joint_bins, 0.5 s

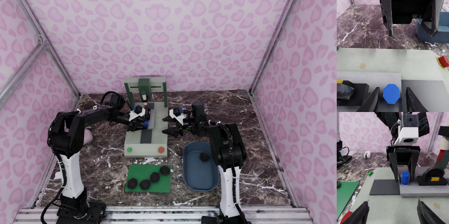R joints 17 125 74 16 -76 -33, 396 -10 126, -10 99 -13, 99 10 -2, 67. L joints -8 119 79 -25 58 60, 415 97 92, 9 -87 -48, -99 -11 3, 39. Camera -123 -116 898, 62 10 -78, 12 -99 -3

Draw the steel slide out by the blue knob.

128 128 128 128 128 128 183 128 129 129 127 129 128 36
